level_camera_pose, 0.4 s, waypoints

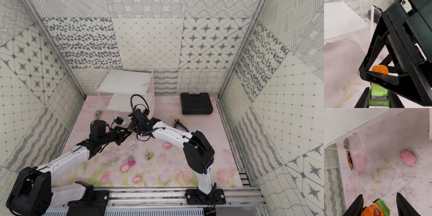R -162 745 458, -47 75 46, 78 60 -18, 50. L -194 743 427, 69 46 56, 67 -11 -74, 29. Camera 903, 0 77 63, 100 -1 0
R459686364453575546578560482050 L452686357569546556567489426029

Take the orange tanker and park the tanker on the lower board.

R460694370450564559587539531049 L438683369556548567580488442017
